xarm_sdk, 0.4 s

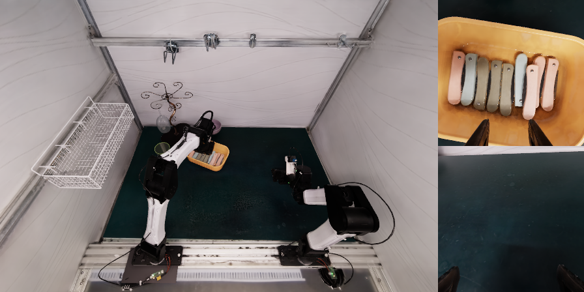R 386 -284 60, 85 17 -49, 14 -99 -10, 94. L 475 122 115, 39 -8 -92, -26 -97 -2, 40. Camera -121 56 872, 64 -1 -77, 0 -100 1
right.set_servo_cartesian([386.5, -283.7, 59.7, -168.3, -59.6, -2.2])
right.set_gripper_position(850)
left.set_servo_cartesian([475.0, 121.8, 114.5, -178.7, -23.3, -15.5])
left.set_gripper_position(364)

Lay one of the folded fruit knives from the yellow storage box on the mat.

left.set_servo_cartesian([473.0, 92.8, 86.9, -180.0, -14.4, -19.1])
left.set_gripper_position(355)
